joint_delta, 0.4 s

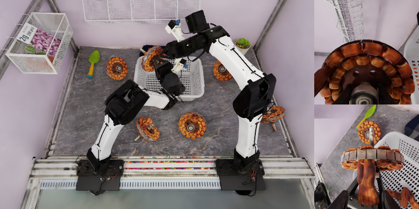R joints 27 115 120 -53 -34 7, 417 13 279, 24 74 -62, 61 -61 -50, 44. L joints -49 127 75 76 -81 112, 432 57 218, 84 54 6, 7 0 -100, 31. Camera -189 42 872, 51 1 -86, 0 -100 -2

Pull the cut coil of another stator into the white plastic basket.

R507524505512502508499 L500500500500500500469
